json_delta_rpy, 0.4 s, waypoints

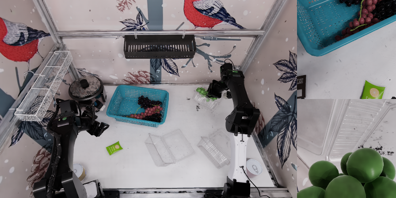R 552 -316 116, 32 26 -91, -93 29 -25, 28. L 304 299 196, 54 -42 -73, -62 -79 0, 79. Camera -118 61 885, 64 0 -77, -1 -100 -1

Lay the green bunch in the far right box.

{"right": {"position": {"x": -19.9, "y": 15.1, "z": -55.0}, "rotation": {"roll": 0.0, "pitch": 9.3, "yaw": -0.2}, "grip": 0.04}, "left": {"position": {"x": 0.0, "y": -0.3, "z": -0.9}, "rotation": {"roll": 0.0, "pitch": 0.2, "yaw": 0.4}, "grip": 0.87}}
